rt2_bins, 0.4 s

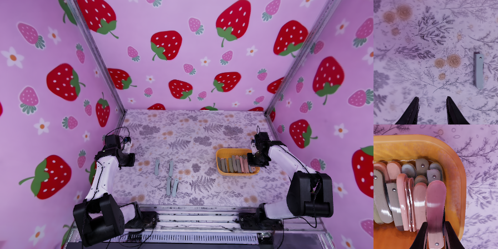R 274 -321 80, 16 -8 -98, -8 -99 7, 20. L 261 368 126, 36 -1 -93, -1 -100 1, 34. Camera -104 52 895, 63 1 -78, 1 -100 0

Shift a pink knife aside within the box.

0 131 158 128 128 128 131 255 128 128 128 128 128 128 162
